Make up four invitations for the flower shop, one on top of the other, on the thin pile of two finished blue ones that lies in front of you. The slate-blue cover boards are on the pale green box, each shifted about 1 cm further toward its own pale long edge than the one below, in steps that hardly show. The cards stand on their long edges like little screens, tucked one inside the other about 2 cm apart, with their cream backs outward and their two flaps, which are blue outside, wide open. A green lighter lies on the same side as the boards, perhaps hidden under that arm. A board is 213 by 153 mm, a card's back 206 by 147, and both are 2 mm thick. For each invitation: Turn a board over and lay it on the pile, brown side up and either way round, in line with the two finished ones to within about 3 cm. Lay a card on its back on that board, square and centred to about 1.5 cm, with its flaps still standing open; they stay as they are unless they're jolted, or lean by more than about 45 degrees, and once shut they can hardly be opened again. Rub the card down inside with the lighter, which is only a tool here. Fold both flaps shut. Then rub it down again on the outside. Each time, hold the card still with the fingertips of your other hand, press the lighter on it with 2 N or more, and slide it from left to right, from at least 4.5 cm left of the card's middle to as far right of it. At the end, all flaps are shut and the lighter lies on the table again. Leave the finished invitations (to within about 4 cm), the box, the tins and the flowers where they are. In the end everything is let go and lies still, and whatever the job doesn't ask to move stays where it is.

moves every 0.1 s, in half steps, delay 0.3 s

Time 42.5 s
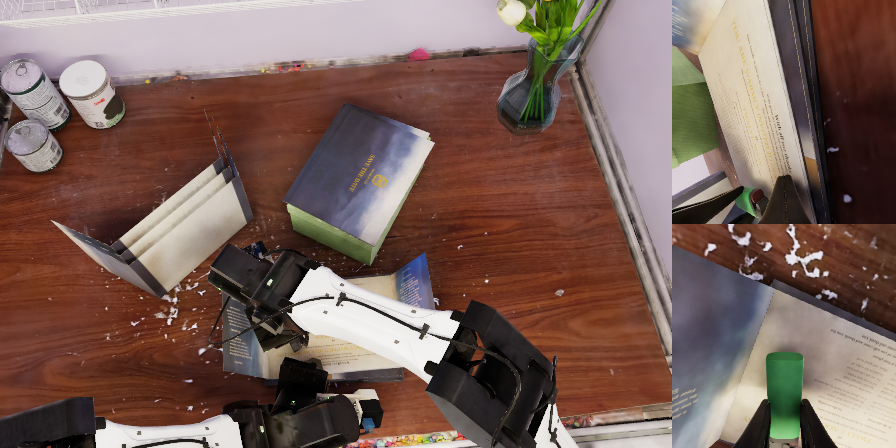C564 R475710306492599511589501546023 L484712293518568571483573434000

R512518495496500494490 L477526485491504514500
R520524493497500490490 L460546472483506523500
R520526493497500490490 L458548471482506525500
R534526498497500484490 L452556467478508527500
R548524501497500480490 L444564461476508531500
R560522502497500476490 L444564461476508531500
R572522500498500474490 L444562461476508531500
R584520501498500474490 L444560461476508531500
R598520502498500472490 L444560459476508531500
R612520503496500470490 L444558459476508531500
R624522503496500466490 L444558459476508531500
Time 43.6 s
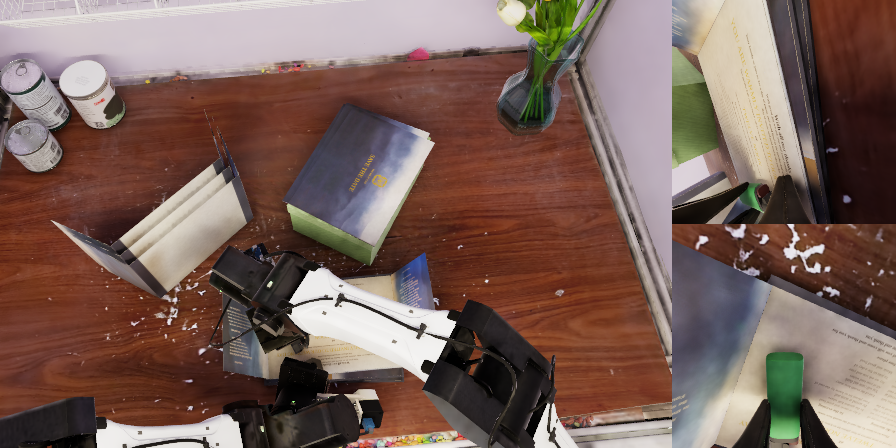C564 R475710306492599512589502547023 L484712293518568571483573434000

R634522506496500464490 L442558459476508531500
R634522504496500464490 L440558458476508533500
R634520504496502462490 L438558458476506533500
R634522504496502464490 L436558460478506533500
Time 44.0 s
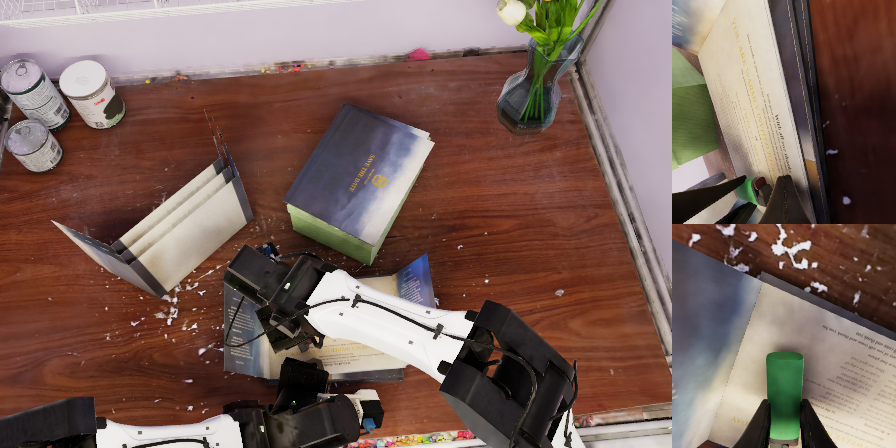C564 R478710306488599512588505547023 L485712293519569570483573434000

R634522506496504464490 L436560460478506535500
R638520506494506464490 L434560462478506535500
R638520504494506462490 L432560462480506535500
R636522504496504462490 L430560462480506535500
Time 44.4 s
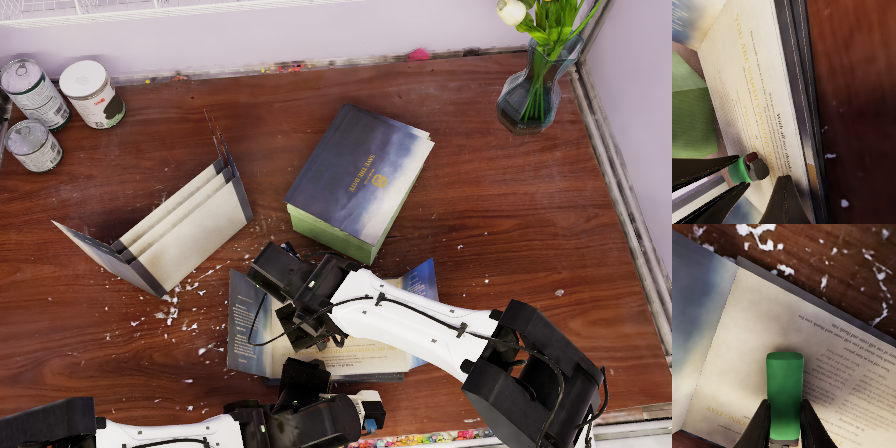C564 R485710307488598512587505549023 L486712293520569569483572433000

R636520502496506462490 L430560462480504537500
R638516502496508462490 L428560464480504537500
R636516502496508462490 L426562464480504537500
R630516500496508464490 L426562464480504537500
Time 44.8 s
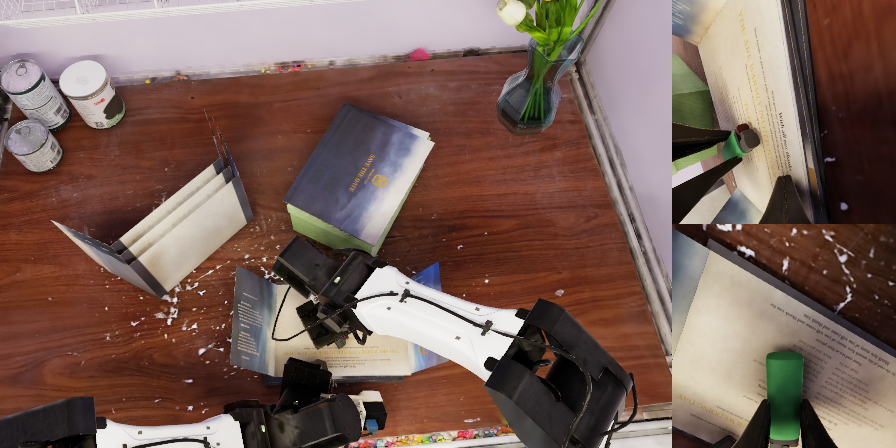C564 R492710308487598512587505550023 L487712293521569569483572433000

R622516499496508464490 L426562466482504539500
R608516498496508464490 L424562465482504539500
R604514498496506464490 L424562465482504539500
R604512496496506464490 L422562465482504539500
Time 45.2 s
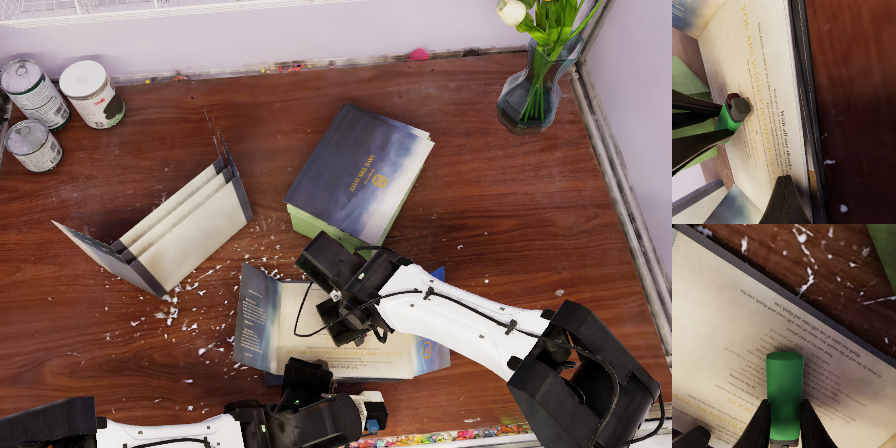C564 R499710309488599512587504549023 L487712293522569569484572432000

R610512497496508464490 L424564465482504539500
R612512497496508464490 L424564465482504539500
R608514496496508466490 L422564467482504539500
R601512494494510466490 L422564467482504539500
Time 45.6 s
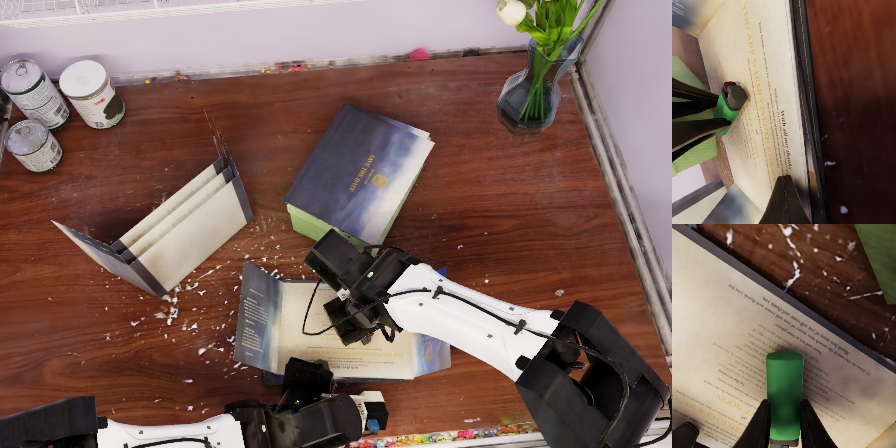C564 R501711309488599512586504550023 L487712293522569569484572432000

R593512493494510466490 L422566467482504541500
R589512493494510466490 L422566465482504541500
R587512493494510466490 L420566467482504541500
R587512491494510468490 L420566467482504541500
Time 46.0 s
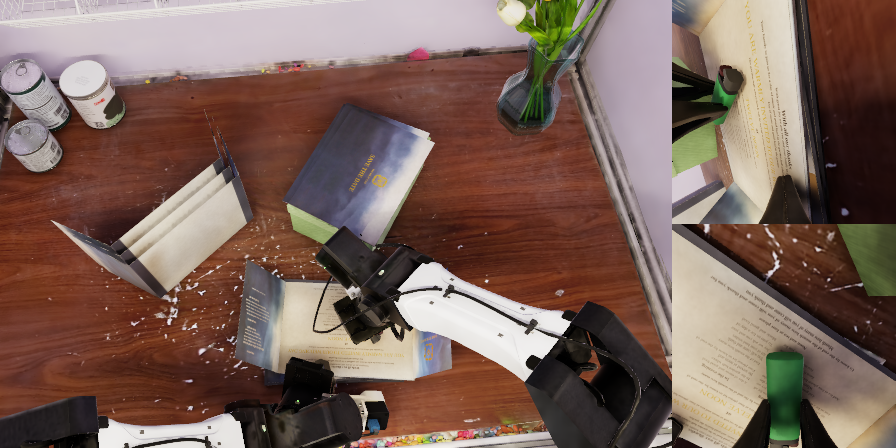C564 R504711310489599512586503551023 L488712293523569569484572433000

R587512491496510468490 L420564465482504541500
R587514491494512468490 L420564465482504541500
R587512491494512468490 L420564465480504541500
R500500500500500500490 L500500500500500500500
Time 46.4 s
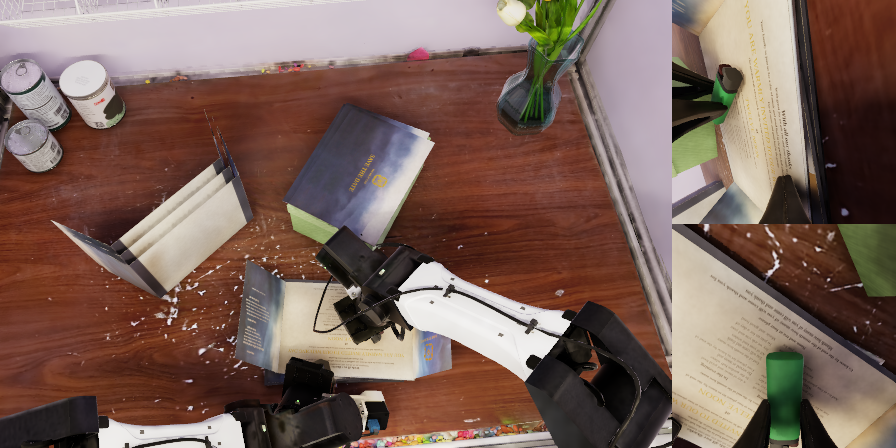C564 R505711310489599512586503551023 L488712293523569569484572433000

hold
L498500498
R506500500 L494500498
R508500500 L494498496
R508502500 L494496496
R508502500 L494496496
R508502500 L494496496
R508500500 L494496496
R508502500 L494494496
R508502500 L494494496
R508500500 L496494496
R508502500 L496494496
R508502500 L496494496
R508500500 L496496498
R508502500 L498496500
